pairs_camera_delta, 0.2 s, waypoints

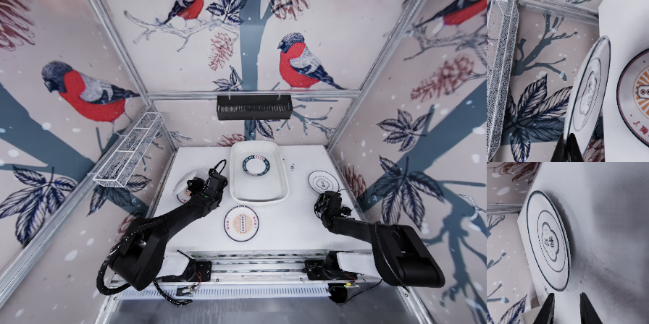R 431 191 810, 33 -22 92, -21 93 30, 26. L -259 100 716, -79 -31 52, 26 60 76, 4. Camera 794, -1 -64 -77

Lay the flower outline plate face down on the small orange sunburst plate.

R: position x=+1 y=+1 z=-1 rotation rx=+0.0 ry=+0.3 rz=+0.8 grip=-1 | L: position x=+0 y=+0 z=+0 rotation rx=-0.1 ry=+0.0 rz=+0.1 grip=-4
